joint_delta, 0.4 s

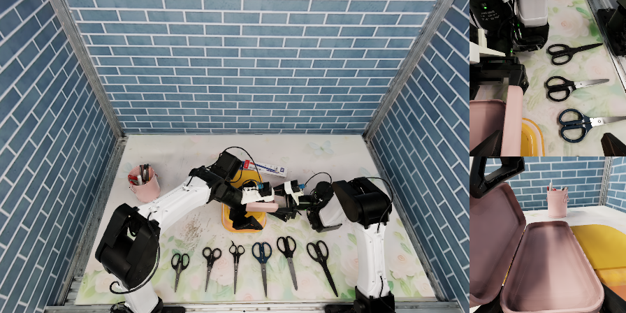R joints 12 134 48 86 -75 2, 356 -69 66, 7 100 -2, 100 -7 -3, 74. L joints -34 99 75 -39 45 49, 260 -15 160, -14 -76 -63, -99 13 7, 87. Camera -118 78 887, 64 -2 -77, -1 -100 2

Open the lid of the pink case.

R501497497500491499496 L502467457541439471501
